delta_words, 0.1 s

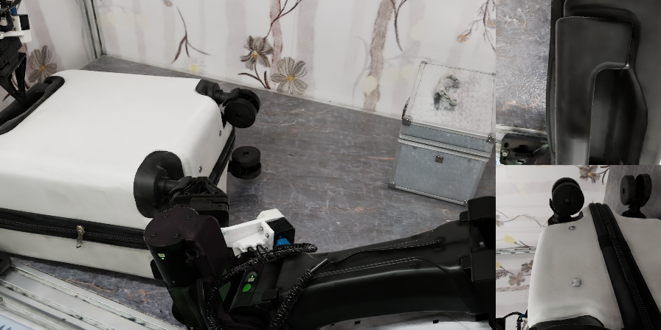R -61 459 503, -5 10 99, -2 99 -10, 55. L -400 408 709, 8 99 12, 98 -6 -19, 50. Camera 642, 0 62 79, 100 0 0

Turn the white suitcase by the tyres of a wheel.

R right 0 tipaway 0 close 11 L right 1 down 10 away 3 tipnear 2 cw 2 tipleft 1 open 1
